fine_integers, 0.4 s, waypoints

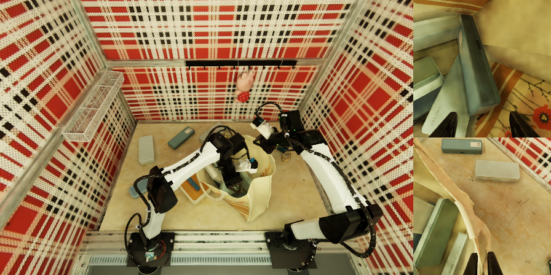R 345 -166 293, 50 47 -72, 74 -67 8, 9. L 169 -65 212, -37 -39 -84, -89 -11 44, 51. Camera -118 57 886, 63 0 -77, 0 -100 -1
34507,-16610,29274,-24637,-11427,-10333,896,16925,-6462,21215,19980,-16297,-602,5063

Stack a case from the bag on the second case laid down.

34531,-16600,29265,-24626,-11417,-10333,0,15707,-5615,20412,20210,-16206,-1557,4922
